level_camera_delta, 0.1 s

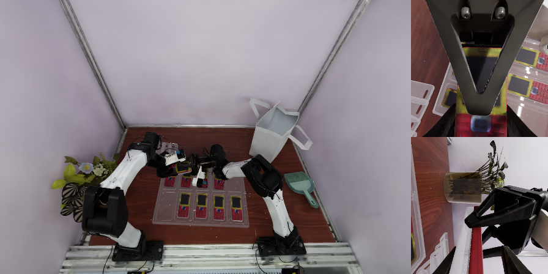R -95 743 439, -97 0 -24, 0 -100 -1, 46. L -126 746 432, 54 82 16, 25 3 -97, 52. Camera 903, 2 76 65, 100 -3 0

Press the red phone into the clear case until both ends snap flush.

R496507499500501498494 L500500500500500500459
